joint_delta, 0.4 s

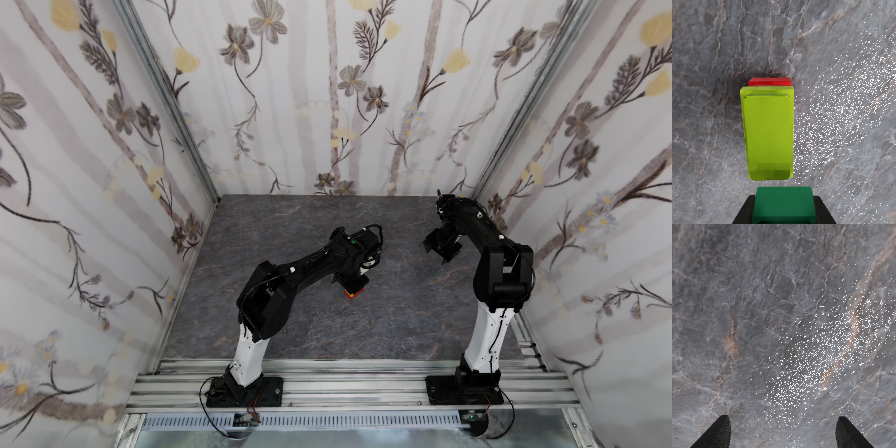R joints 0 118 99 -71 0 49, 395 -302 87, -1 0 -100, -76 -65 1, 59. L joints -46 116 95 -63 3 3, 280 3 85, 4 -10 -99, -77 -64 3, 30. Camera -125 67 899, 63 -2 -77, -1 -100 1

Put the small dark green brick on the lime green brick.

R500500500500500500501 L504507478532484494489
